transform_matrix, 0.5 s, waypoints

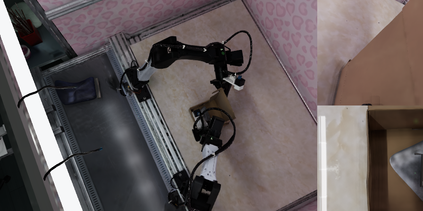R 183 -39 51, 2 50 -87, 100 -3 0, 1. L 335 24 170, -19 -87 -45, -90 -4 44, 0. Camera -79 -133 1386, 9 20 -98, 91 -42 0
right matrix: 0.021 1.000 0.017 0.183 0.868 -0.027 0.495 -0.039 0.496 0.005 -0.869 0.051; gripper: 0.001
left matrix: 0.403 -0.896 -0.186 0.335 -0.488 -0.038 -0.872 0.024 0.774 0.442 -0.453 0.170; gripper: 0.000

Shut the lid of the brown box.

right matrix: 0.020 1.000 0.019 0.171 0.880 -0.027 0.474 -0.052 0.475 0.008 -0.880 0.069; gripper: 0.016
left matrix: 0.275 -0.943 -0.187 0.318 -0.528 0.014 -0.849 0.025 0.803 0.332 -0.494 0.178
